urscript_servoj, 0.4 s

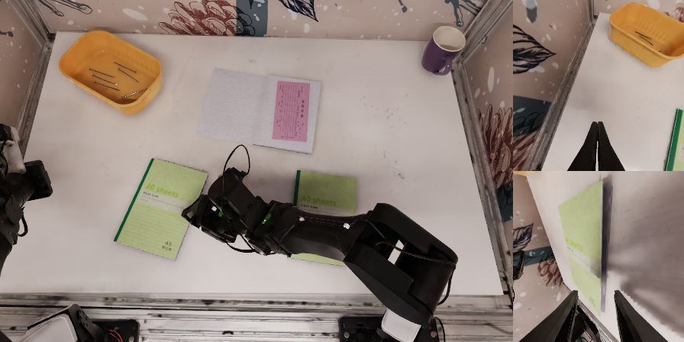R joints 55 108 54 9 -13 78, 237 96 39, 21 70 -68, -22 -64 -73, 46. L joints 25 72 39 -12 9 8, 322 418 113, 68 14 -72, 21 -98 1, 0. Camera -1 -3 854, 39 -4 -92, -2 -100 3
servoj([0.9648, 1.8843, 0.9370, 0.1638, -0.2184, 1.3640]) # right
rq_move(120) # right
servoj([0.4354, 1.2520, 0.6765, -0.2152, 0.1611, 0.1476]) # left
rq_move(255) # left

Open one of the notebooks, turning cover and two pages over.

servoj([0.9882, 1.9325, 0.9802, 0.1825, -0.1869, 1.3728]) # right
